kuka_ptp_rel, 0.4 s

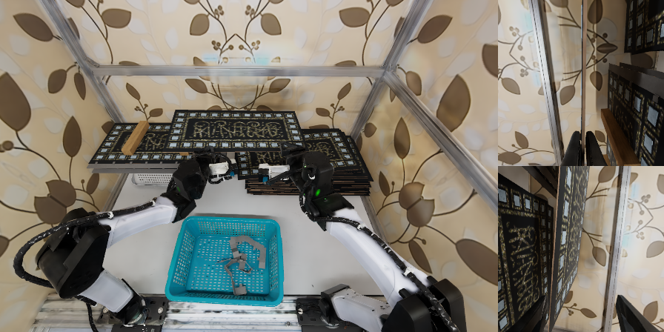R joints 19 72 53 8 0 -91, 400 -163 312, 93 33 -18, 17 6 98, 65. L joints -34 96 56 37 -27 93, 453 86 272, 99 -14 -4, -4 6 -100, 4. Camera -56 -58 798, 64 1 -77, 1 -100 -1

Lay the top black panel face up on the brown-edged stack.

R: GRIP(65.3)
L: PTP_REL {A1 0.17, A2 0.03, A3 -0.10, A4 0.38, A5 0.42, A6 0.31}
L: GRIP(0.0)
